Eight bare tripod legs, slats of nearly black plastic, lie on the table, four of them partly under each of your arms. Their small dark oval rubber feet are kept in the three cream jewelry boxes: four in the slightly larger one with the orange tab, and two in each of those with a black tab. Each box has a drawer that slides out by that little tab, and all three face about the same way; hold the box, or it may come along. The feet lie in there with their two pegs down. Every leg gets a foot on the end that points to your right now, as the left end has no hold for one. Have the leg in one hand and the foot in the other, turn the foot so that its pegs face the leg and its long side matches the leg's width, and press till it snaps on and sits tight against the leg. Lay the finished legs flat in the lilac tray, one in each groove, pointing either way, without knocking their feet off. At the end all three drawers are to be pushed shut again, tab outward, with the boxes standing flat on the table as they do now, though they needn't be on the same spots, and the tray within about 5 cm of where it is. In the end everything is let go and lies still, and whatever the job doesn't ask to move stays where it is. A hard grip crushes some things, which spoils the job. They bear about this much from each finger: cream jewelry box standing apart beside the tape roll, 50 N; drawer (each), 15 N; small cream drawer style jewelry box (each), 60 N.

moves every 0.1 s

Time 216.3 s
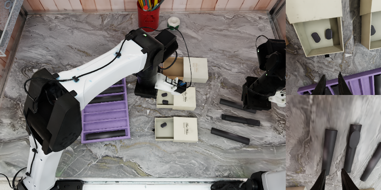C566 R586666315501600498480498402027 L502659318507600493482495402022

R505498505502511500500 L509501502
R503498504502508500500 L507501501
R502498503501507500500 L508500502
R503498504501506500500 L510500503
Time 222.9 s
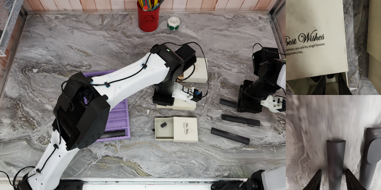C566 R588677318500600501465501406042 L517671316510599492479494402022

R499502496 L500493503
R499502496 L501495503
R499502496 L501495503
R499502496 L501495503
R499502496 L500495503
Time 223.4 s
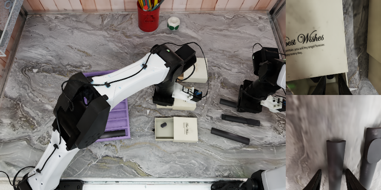C566 R588677318500600501465501406042 L517671316510599492479494402022

R499502496 L500494503
R499502496 L500494503
R499502496 L500494503
R499502496 L500494503
R499502496 L500494503
R499502496 L500494503
R499502496 L500494503
R499502496 L500494503
R499502496 L500494503
R499502496 L500495503
R499502496 L500494503
R499502496 L501495503
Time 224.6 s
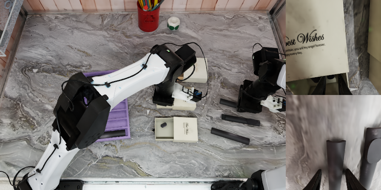C566 R588677318500600501465501406042 L517671316510599492479494402022

R499502496 L501495502
R499502496 L501495502
R499502496 L500496501
R499502496 L500496500
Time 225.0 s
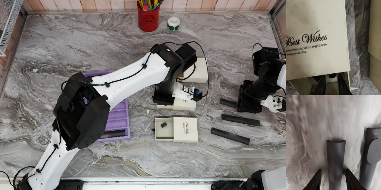C566 R588677318500600501465501406042 L517671317510599493479495402022

R499502496 L500497500
R499502496
R499502496
R499502496
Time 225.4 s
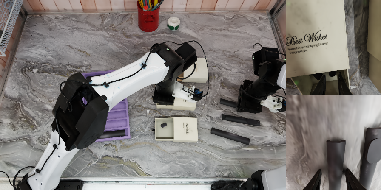C566 R588677318500600501465501406042 L517670317510599493479496402022

R499502496
R499502496 L499504500
R499502496 L499507500
R499502496 L499508500
R499502496 L500510499
R499502496 L499512499
R499502496 L499513499
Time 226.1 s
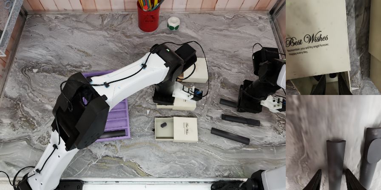C566 R588677318500600501465501406042 L517671317511599494479496402022

R499502496 L499514499
R499502496 L500512499
R499502496 L500511499
R499502496 L499510498
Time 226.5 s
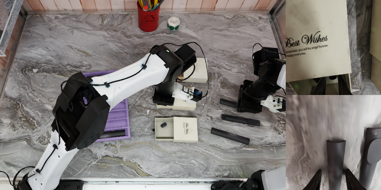C566 R588677318500600501465501406042 L517671317511599494479496402022

R499502496 L499510498
R499502496 L498510498
R499502496 L498510498
R499502496 L498509498
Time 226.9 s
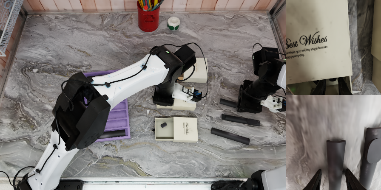C566 R588677318500600501465501406042 L517672317511599494479496402022

R499502496 L499507499
R499502496 L500505499
R499502496 L500504499
R499502496 L500504499
R499502496 L499504499
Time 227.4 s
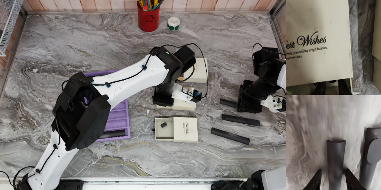C566 R588677318500600501465501406042 L517673317511599494479496402022

R499502496 L499504499
R499502496 L499504499
R499502496 L499504499
R499502496 L500504499
R499502496 L500503499
R499502496 L500503499
R499502496 L500502499
R499502496
R499502496
R499502496
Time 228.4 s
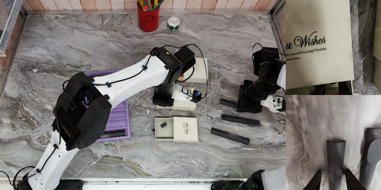C566 R588677318500600501465501406042 L517674317510599494479496402022

R499502496499499500460 L500501500500500500478
R499502496499499500460 L500501500500500500478
R500502499500500500480 L500501500500500500490
R500502499500500500481 L500500500500500500490
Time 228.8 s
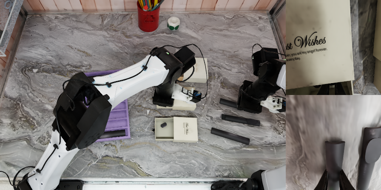C566 R587677317500600501465501406020 L517674317510599494479496402011

R500502499500500500481 L500501499500500500491
R500502499500500500481
R500502499
R500502499
R500502499 L500499499
R500502499 L499497499
R500491499 L498482500
R500480499 L496467500
R495467497500496499490 L494451501
R490454499501492498490 L494438502
R487453501502485495490 L492441501500498498491
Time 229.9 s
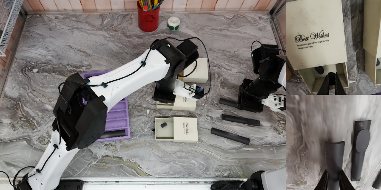C566 R585673316500600499468499405020 L517666317510599493479495402011

R487460499502479493490 L489448499499497498491
R488469494500476491490 L487460495497493498491
R488471493499475490490 L488464496497490496491
R488468496501474490490 L489465498497486494491
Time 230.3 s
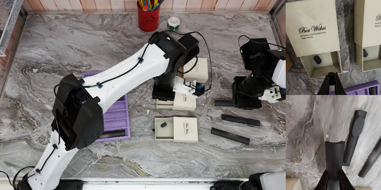C566 R577664316506600499493500400020 L515659316508599490483492402011

R487467498502473490490 L491465499497485492491
R486469498503473490490 L490466498497484492491
R486471497503473490490 L491468497496484492491
R487475498505474490490 L492469497496485492491
